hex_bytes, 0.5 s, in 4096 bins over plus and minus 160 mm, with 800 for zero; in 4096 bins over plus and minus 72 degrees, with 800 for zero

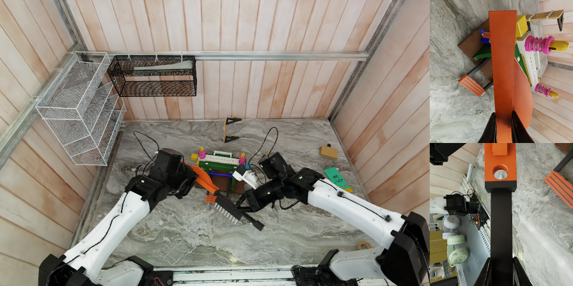R 77 704 305, -76 64 -14, 49 70 53, 23. L -67 694 407, 46 71 53, 46 -70 54, 16. Camera 887, 0 78 63, 100 0 0

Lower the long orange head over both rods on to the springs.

83C80E8177FD8047F9FFF7FF7FF7FD80280A7FFFFF
